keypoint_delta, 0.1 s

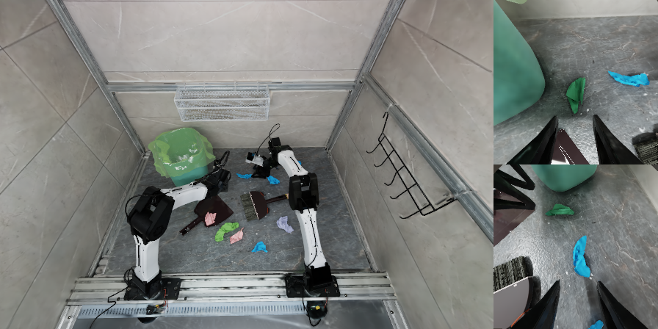R 42 840 647, -66 74 10, 16 1 99, 50. L -141 837 576, -2 74 67, 100 2 1, 51. Camera 902, 0 77 64, 100 0 0

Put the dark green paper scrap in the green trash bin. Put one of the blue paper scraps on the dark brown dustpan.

R478518507499501496500500505 L511512530488499507479500491
